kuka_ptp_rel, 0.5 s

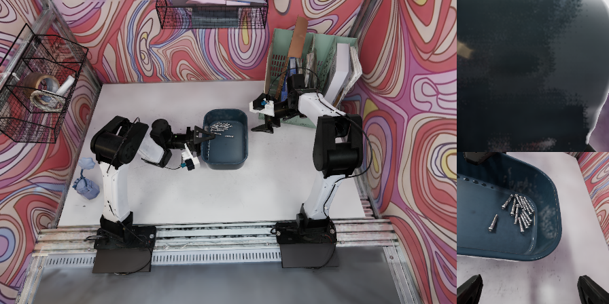R joints 3 106 77 -38 -53 -86, 396 -150 152, 20 81 -56, 94 0 34, 91. L joints -22 123 44 79 71 89, 314 10 116, -3 -100 -1, -2 1 -100, 63. Camera -187 -44 882, 51 -1 -86, -3 -100 -1

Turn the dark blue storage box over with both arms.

R: PTP_REL {A1 -2.72, A2 -4.94, A3 -19.14, A4 26.43, A5 -7.53, A6 -8.39}
R: GRIP(92.3)
L: GRIP(23.0)
